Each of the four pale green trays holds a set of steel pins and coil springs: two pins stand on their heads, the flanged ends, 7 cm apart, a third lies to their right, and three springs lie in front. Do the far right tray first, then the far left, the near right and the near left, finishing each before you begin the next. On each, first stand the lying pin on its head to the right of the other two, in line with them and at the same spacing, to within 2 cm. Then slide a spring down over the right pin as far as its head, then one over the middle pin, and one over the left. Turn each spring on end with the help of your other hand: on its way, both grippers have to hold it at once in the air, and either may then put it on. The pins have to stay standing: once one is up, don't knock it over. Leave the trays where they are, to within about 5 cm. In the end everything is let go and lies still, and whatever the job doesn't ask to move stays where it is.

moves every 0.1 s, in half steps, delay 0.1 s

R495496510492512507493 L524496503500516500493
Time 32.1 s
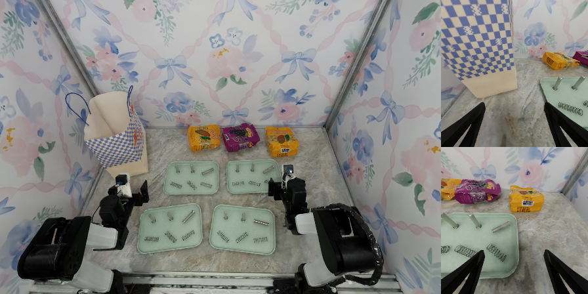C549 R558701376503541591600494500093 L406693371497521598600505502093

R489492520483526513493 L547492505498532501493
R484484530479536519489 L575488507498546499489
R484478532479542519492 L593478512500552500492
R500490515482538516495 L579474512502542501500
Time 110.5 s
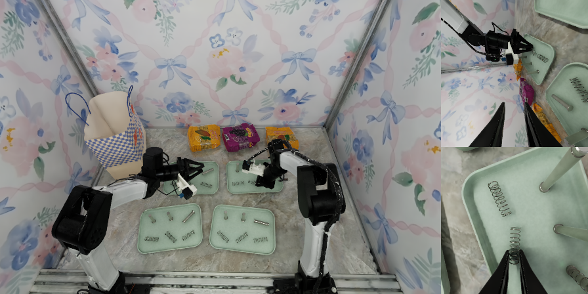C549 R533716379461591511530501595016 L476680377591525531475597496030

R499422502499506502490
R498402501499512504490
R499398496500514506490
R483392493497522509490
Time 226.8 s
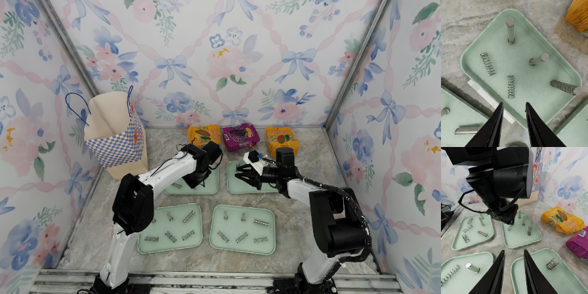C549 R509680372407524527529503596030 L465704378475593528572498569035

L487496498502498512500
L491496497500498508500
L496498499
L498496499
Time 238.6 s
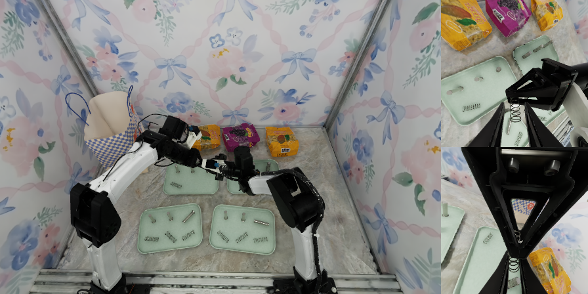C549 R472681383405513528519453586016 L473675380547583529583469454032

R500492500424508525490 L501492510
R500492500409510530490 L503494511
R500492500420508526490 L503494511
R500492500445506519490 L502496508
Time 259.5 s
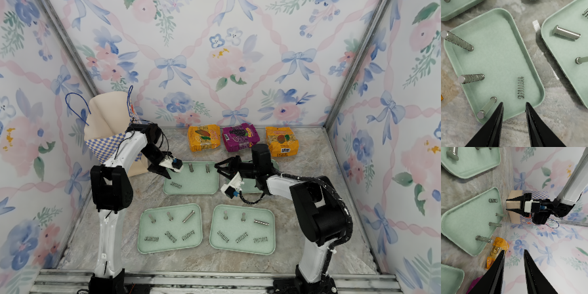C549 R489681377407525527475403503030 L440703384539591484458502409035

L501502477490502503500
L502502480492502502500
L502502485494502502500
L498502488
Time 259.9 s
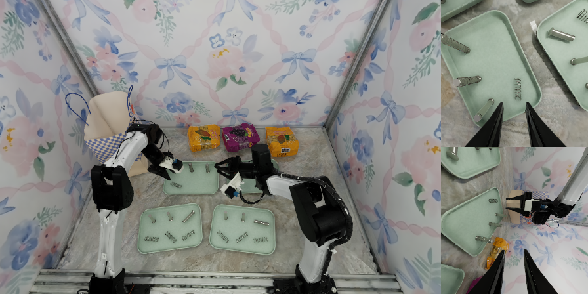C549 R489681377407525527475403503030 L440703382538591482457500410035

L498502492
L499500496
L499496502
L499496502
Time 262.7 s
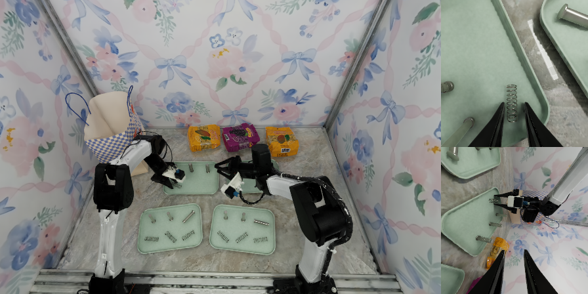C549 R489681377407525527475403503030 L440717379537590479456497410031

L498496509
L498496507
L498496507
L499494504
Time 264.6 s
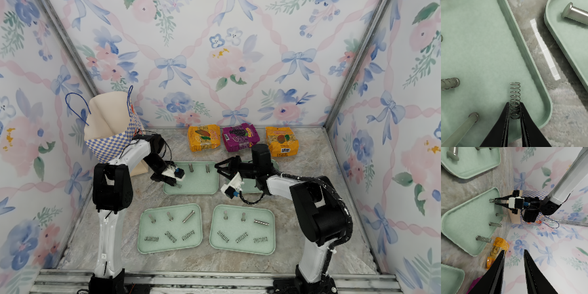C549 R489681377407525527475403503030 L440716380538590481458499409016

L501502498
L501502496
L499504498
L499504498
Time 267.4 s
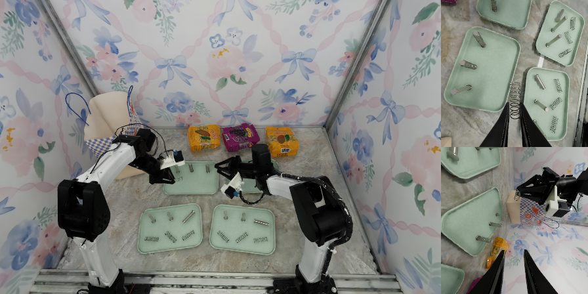C549 R489681377407525527475403503030 L448689367551586499528482406016

L559472530497438490490
L558470533497438490490
L553472536498438492490
L551472539500438494490
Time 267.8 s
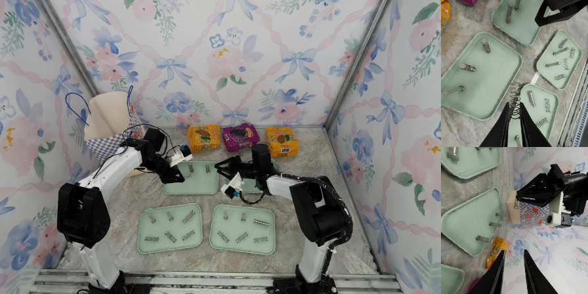C549 R489681377407525527475403503030 L458686368553584506551474418016

R485498505502500506506 L549472538500436494490
R471496509503500511506 L549470538500436494490
R456498513505500517509 L549468538500436494490
R440508516504500520506 L548466540502436493490
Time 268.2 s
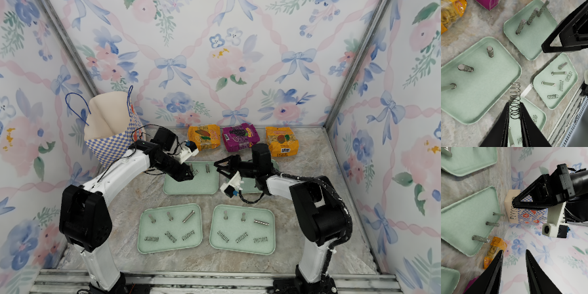C549 R488679378406521528478402501037 L466685370551585514570469435016

R439512518503502518506 L532468538507450494490
R446504522503504516500 L516466541513466494490
R460492527506506513500 L504466541515478495490
R465484529507506510500 L503466537518486497490
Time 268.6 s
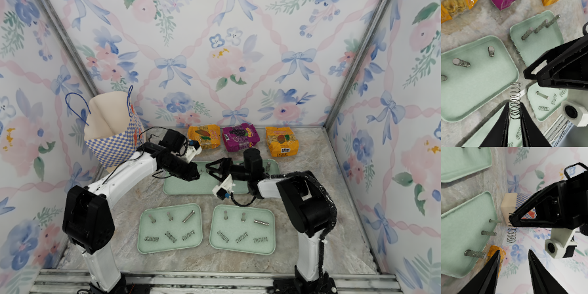C549 R480682377404515525484401501044 L471685370548586519581466452016

R469486528506506507500 L502468535518488497490
R470494526503506503500 L503470532518490497490
R473500523501506502500 L504472528516494497490
R473504521 L504474522513498496490
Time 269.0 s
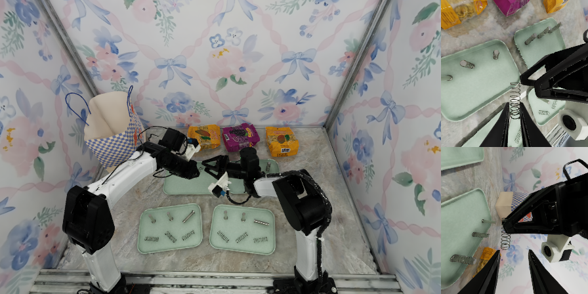C549 R477680379404512526487401498044 L471684373546585524583467455016

R473506521 L504480513510500497490
R473504521 L501490504
R479506519 L500498500
R484508517
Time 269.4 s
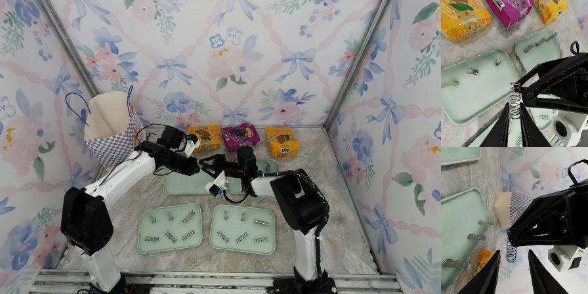C549 R474678380404511526488401497044 L471681375548583529583469454016

R490512516496506499500 L501504496
R490514516496504499500 L501504496
R489514514496504499500 L499504496
R491512511 L501504498
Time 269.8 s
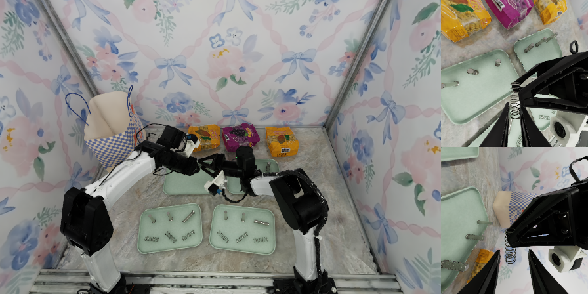C549 R473679381404511527488401497044 L471680375548583529583469454016

R493508506 L499504498
R497502503 L499504498
L499504498
L501504498
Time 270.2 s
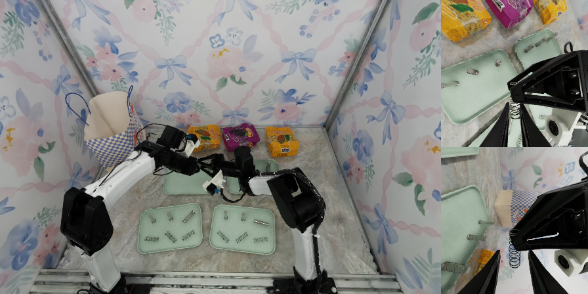C549 R472680382405512528488401499044 L471680375548583529583469454016

L499504498
L499504498
L499504498
R500500500500500500460 L499504498
R500500500500500500460
R500498500500500500476
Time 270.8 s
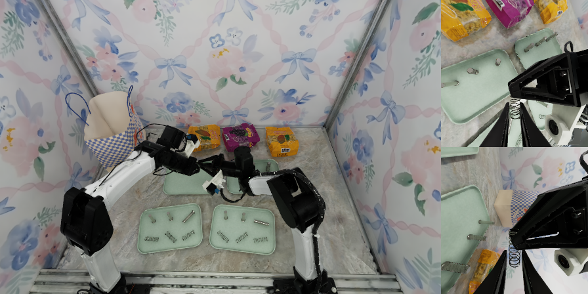C549 R472680382405511528488401499020 L471681375547583529583469454016

R500500500500500500484
R500500500500500500484
R500500500500500500484
L502502499500500500517
L502502499500500500517
L502502499500500500515
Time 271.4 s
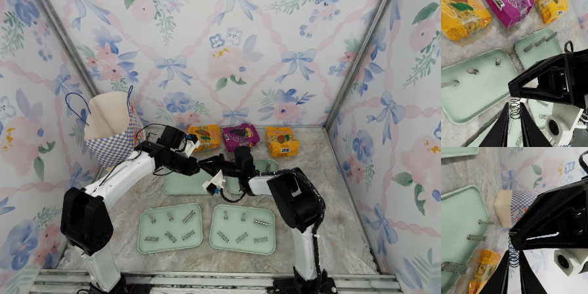C549 R472680382405511528488401499016 L471681375547583529583469454024

hold
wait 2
R500500500464504511490 L500494500
R500500500425508522490 L499484502
R500500500395510532490 L497474509
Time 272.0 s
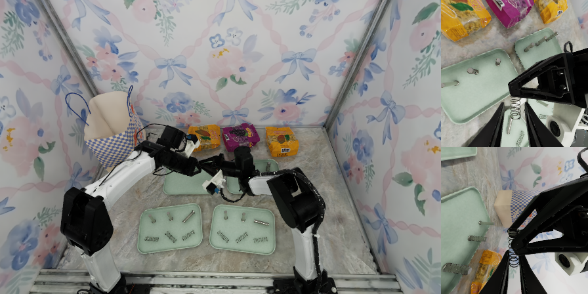C549 R472680382405511528490401507016 L471680375547583529583469454032

R500500500379512536490 L496464516
R500500500372514539490 L499472523
R500500500375514537490 L499490523
R500498500402510529490 L496508516492500502500
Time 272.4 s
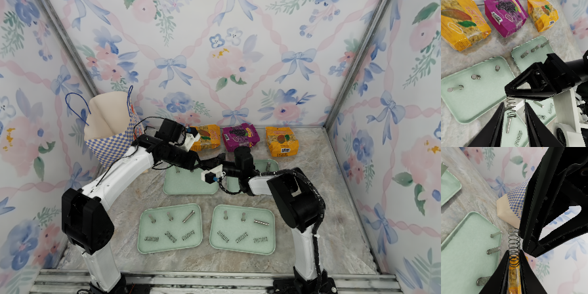C549 R472680382405512528507419558016 L473673378549581531582469452032

R500500500410508527490 L494516514490498503500
R500498500416508525490 L492514515492498502500
R500500500414508526490 L496508520
R500498500435506520490 L494510516
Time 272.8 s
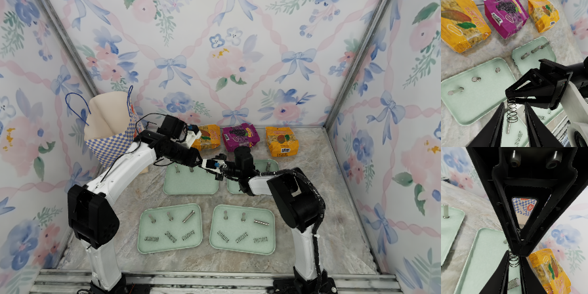C549 R472680382405512528520453586016 L473673380549582529582468452032

R501498502423508523490 L496512516
R501498502406510528490 L496514516
R501498502421508524490 L496514516
R501498502448506516490 L496514514
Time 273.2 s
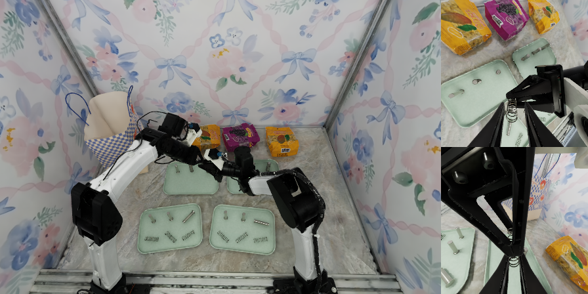C549 R472680382405512528527491596016 L474673382549582529582468452032

R501498502473504508490 L495514510
R501498502487502504490 L493512511
R500498500493502504490 L492512509
L492512509
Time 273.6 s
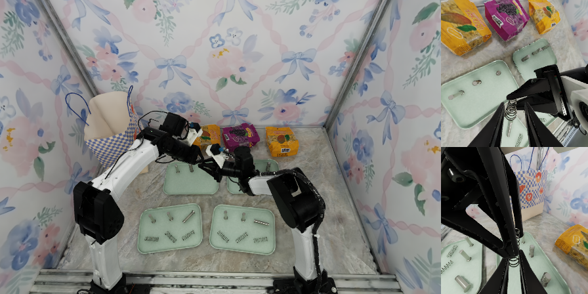C549 R472681382405512528529508595016 L474673383549582529582468452032

L493512506
L493512506
L493510506
L497506503
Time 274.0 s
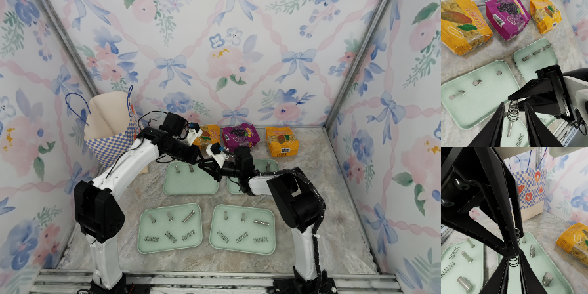C549 R472680382405512528530511595016 L473674383548583529582468453032

hold
hold
R502504499
R502504499
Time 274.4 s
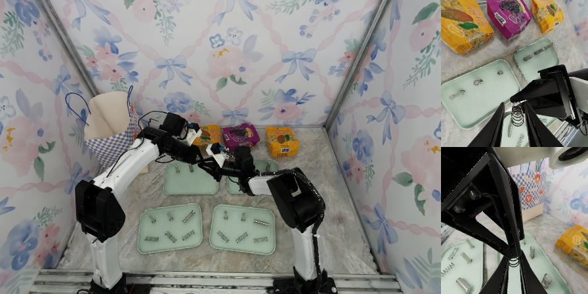C549 R472680382405511528529510595016 L473675384548583528583468454032

R501504498
R501504498
R501504498 L500498500500500500468
R501504498 L500498500500500500468
R502504499 L500500500501500502483
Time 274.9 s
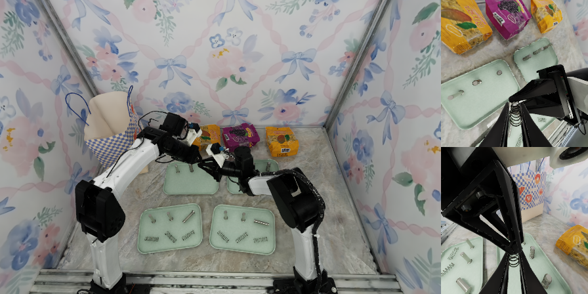C549 R472680382405511529530510595016 L473675383549583528582467453017

R502504499 L498500501501500502484
R502504499 L498500501501500502484
R506504498499498498515 L497500503
R508504498499498498515
R533502490499504498513
R557494487499508498500
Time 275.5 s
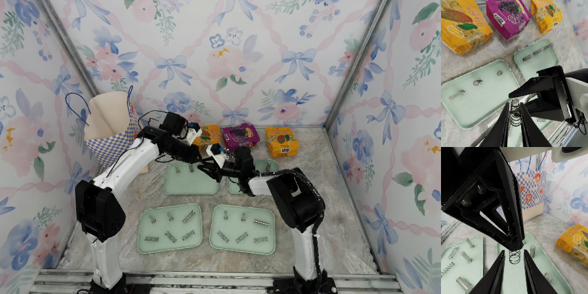C549 R472681382405512528530510595030 L473674384548583528582468453017

R572484474501524496500 L484516511505502515490
R575456473510538497500 L471524521509504529490
R529452466513548496500 L457534532510504541490
R485462471513554496500 L448540536512506547490
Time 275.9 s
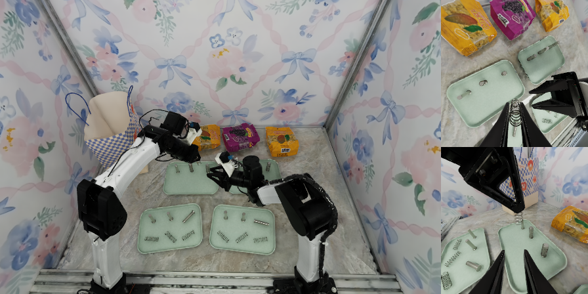C549 R483686375410519538541514590030 L471676386542586530584476452017

R448480474509556495500 L440544537511506551490
R444490479505562496500 L438546535512506553490
R454488493505570496500 L439548535514506552490
R461482501506574498500 L439548535514506552490
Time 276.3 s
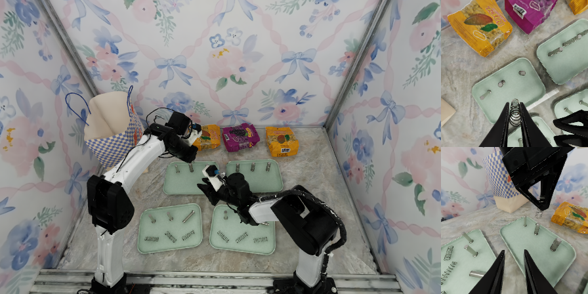C549 R472688365420525555558508581030 L464682392523591534585498448017

R461486503506576498500 L445554531514506554490
R460492506504576499500 L450560530516506552490
R482492516502562501500 L463548522512504538490
R491494513500556500500 L477546513510504534490
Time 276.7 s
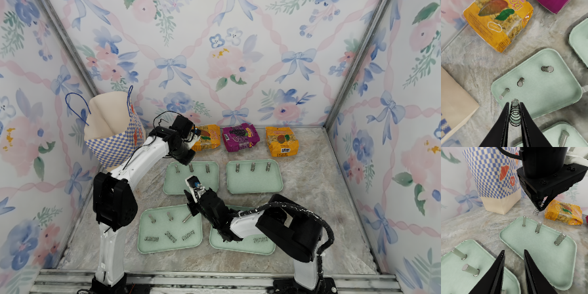C549 R461690359439526575578502562030 L455690396501592539581522446017

R493494512500552500500 L488538510512504532490
R484492509501548502500 L492540507511504530490
R481492499501536502500 L493536504509504524490
R489496499500534500500 L493526506507500517490
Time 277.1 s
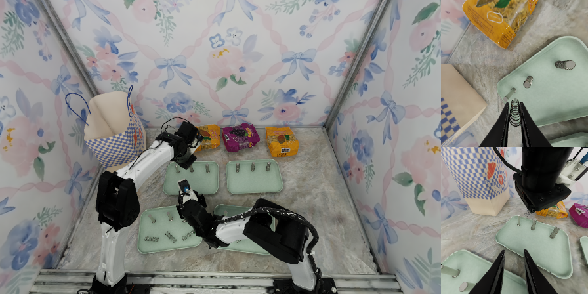C549 R457691358457527586589500545030 L453695397489590543575536444017

R495494506500532500500 L493516506505498509490
R493490504501530502500 L497510505504498505490
R492492500501524502500 L501510502
R491492498501522502500 L500512500
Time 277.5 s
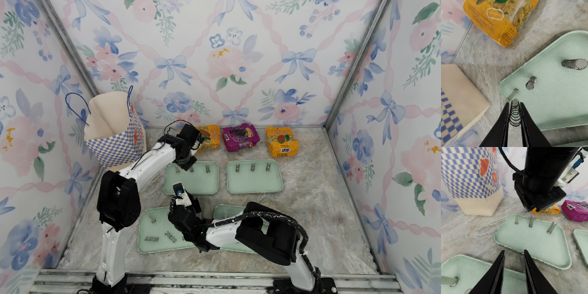C549 R455692357468527591594498534030 L452696397485588545573540445017

R489492499499522502500 L502512499
R487492500499522502500 L501512498
R492490500501518502500 L501510498
R499490502501514502500 L501508498
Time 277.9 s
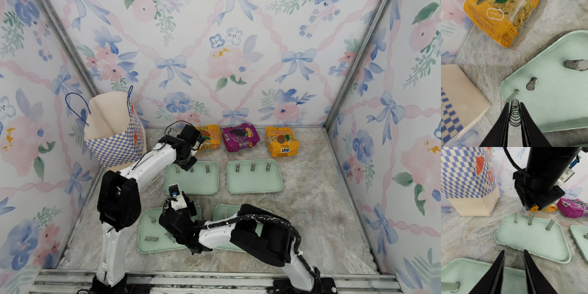C549 R453693356475528593596497527030 L452697398484588545573541445017

R503490503501510502500
R500486506501508504500
R495484506502506506500
R495482506502506506500
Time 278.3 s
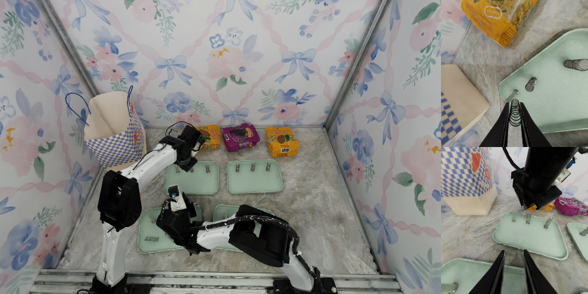C549 R453693356478529593597496524030 L452697397484588545572542445017

R495486506502504506500
R499492502
hold
hold
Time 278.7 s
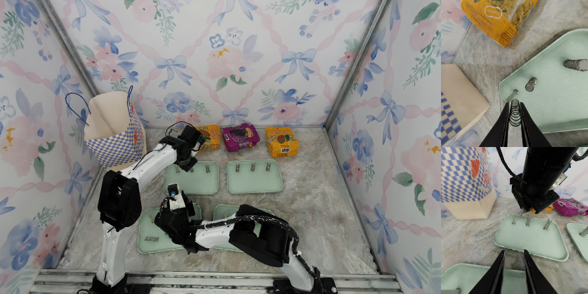C549 R453691357479527594598498522030 L452697397484588545573542445017

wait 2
L496500499
L490500501
L487500504
L483496507
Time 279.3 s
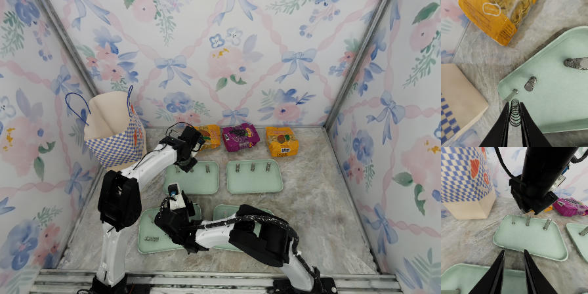C549 R453691357480527594598498522030 L452698397484588544573541445017

L482494510
L481494508
L478492509
L478488511
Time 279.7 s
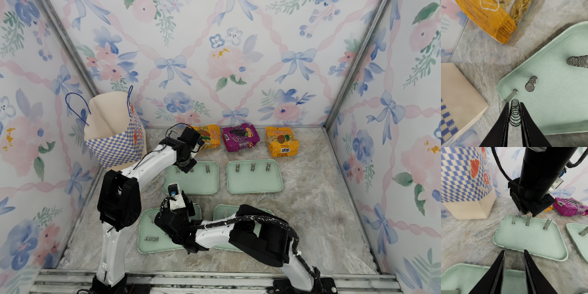C549 R453691357480527594598498522030 L451700397483588544572541445017

L484482509
L490480509
L495480506503504497490
L495478506503504497490
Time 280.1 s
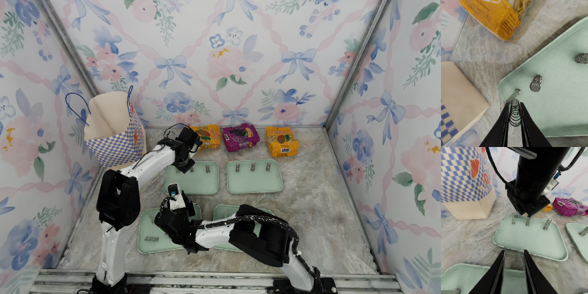C549 R453691357480527594598498522030 L449701397482588544572542445017

L495478506
L495478506
L497480505
L497478505
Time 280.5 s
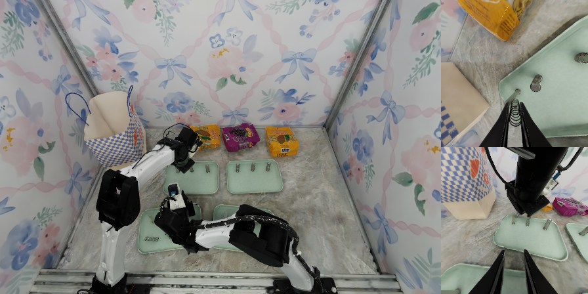C549 R453691357480527594598498522030 L449701398483588543572541444017

L501478504
L501480502
L501486502
L501494502
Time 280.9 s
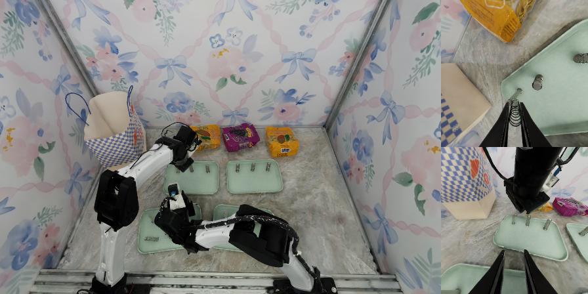C549 R453691357480527594598498522030 L449698398484588545572541444017

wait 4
L496502501
L494502502500498500490
L491502505
L490504503500496500490
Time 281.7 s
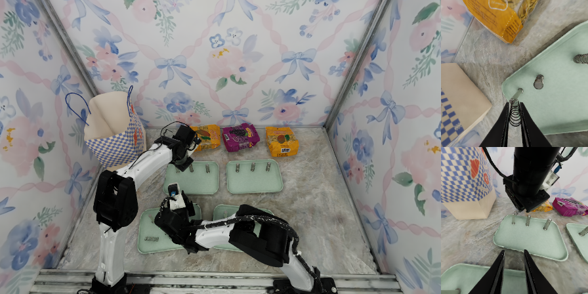C549 R453691357480527594598498522030 L448698398484588545572541445017

L490502503
L490502503
L490502503
L490504503500496500490
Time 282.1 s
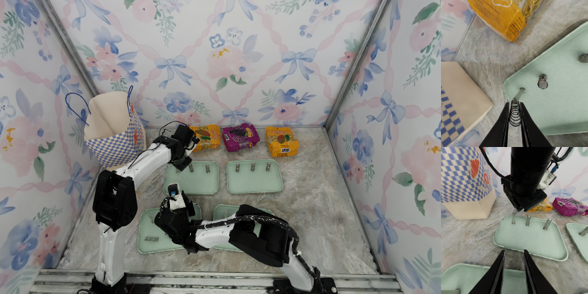C549 R453691357480527594598498522030 L446698399484588545573542445017

L492502502
L496502501
hold
hold
